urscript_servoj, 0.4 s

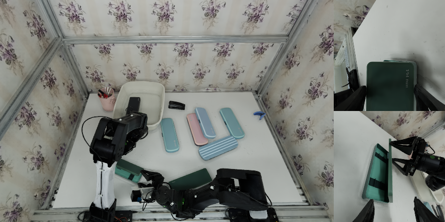R joints 82 116 48 48 34 -38, 144 164 81, 64 72 -25, 61 -28 74, 55. L joints -19 123 81 -89 -30 -85, 256 308 53, -37 66 -65, 68 -29 -68, 67. Camera -147 67 878, 64 -2 -77, -2 -100 1
servoj([1.4295, 2.0170, 0.8334, 0.8373, 0.5856, -0.6687]) # right
rq_move(96) # right
servoj([-0.3296, 2.1415, 1.4216, -1.5538, -0.5255, -1.4890]) # left
rq_move(59) # left

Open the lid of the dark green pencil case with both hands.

servoj([1.4035, 2.0549, 0.8649, 0.8464, 0.5524, -0.6860]) # right
rq_move(100) # right
rq_move(177) # left
